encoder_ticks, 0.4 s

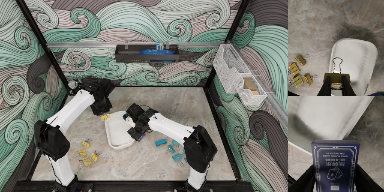R joints 46 101 79 -49 -3 -3, 268 -15 118, 19 25 -95, 76 -65 -2, 58. L joints -25 106 104 -78 -11 -53, 359 175 193, 23 10 -97, 48 -88 2, 19. Camera -134 -60 893, 66 0 -75, 0 -100 0
2570,3197,2944,1486,2019,2016,58,1766,3259,3231,1158,1922,1447,19

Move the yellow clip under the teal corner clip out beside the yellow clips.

2591,3331,3115,1476,2073,2135,17,1811,3092,3004,1213,1963,1609,0
